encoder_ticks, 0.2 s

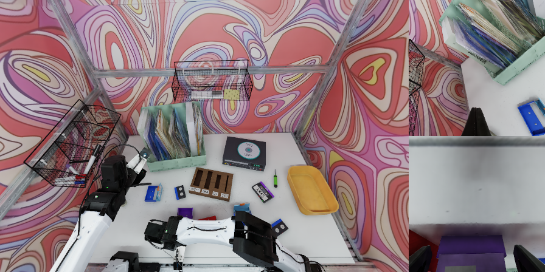R joints 79 129 100 -57 21 -101, 144 125 27, 37 1 -93, 1 100 1, 89. L joints -5 55 52 -25 -10 41, 327 305 269, 88 10 -47, -26 -73 -63, 0. Camera -89 3 843, 70 3 -71, 1 -100 -3
2949,3520,3183,1403,2291,903,89,1992,2672,2636,1758,1936,2515,0

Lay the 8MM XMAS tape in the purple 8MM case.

2954,3508,3210,1363,2291,911,90,1992,2672,2636,1758,1936,2515,0
